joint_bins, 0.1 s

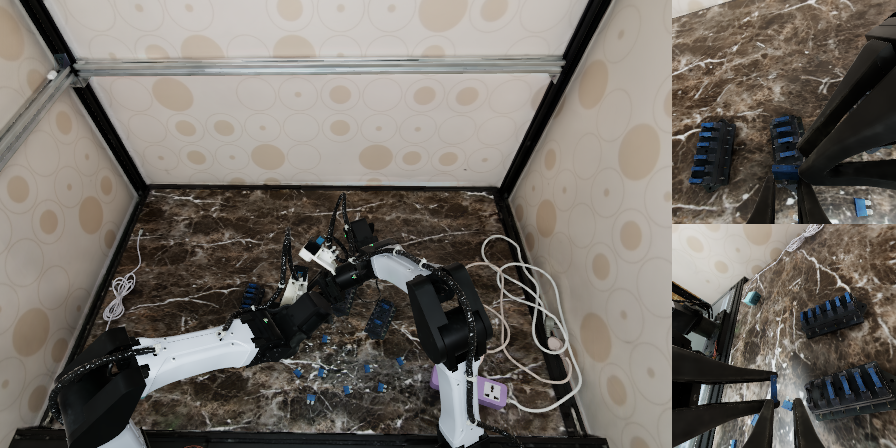R joints 22 117 78 -31 -63 -27, 333 -7 115, -20 89 -42, 80 -10 -59, 15. L joints -57 102 64 -21 -38 -32, 310 19 111, 74 0 -68, -16 -97 -18, 15. Camera -100 -74 929, 62 -1 -79, -2 -100 -1

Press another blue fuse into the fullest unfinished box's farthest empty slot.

128 128 128 128 129 128 44 128 128 128 128 127 127 25
